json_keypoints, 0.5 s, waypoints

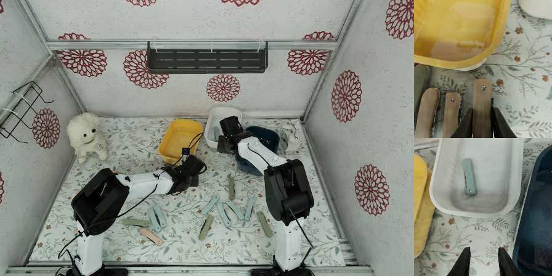R 480 -148 112, 57 6 -82, -8 -99 -14, 35. L 383 21 44, 63 -4 -77, -4 -100 1, 22. Camera -130 -62 893, 64 0 -77, 0 -100 0
{"right": {"points": [411.0, -155.5, 209.6, 482.1, -120.4, 115.3, 477.5, -175.0, 107.8]}, "left": {"points": [306.5, 25.4, 136.5, 381.7, 0.2, 44.0, 383.3, 42.1, 43.5]}}

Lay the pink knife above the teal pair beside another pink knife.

{"right": {"points": [260.7, -179.3, 205.2, 341.2, -167.9, 112.5, 326.4, -221.9, 110.0]}, "left": {"points": [313.0, 24.9, 108.5, 389.5, 15.4, 16.0, 389.6, 35.4, 16.2]}}
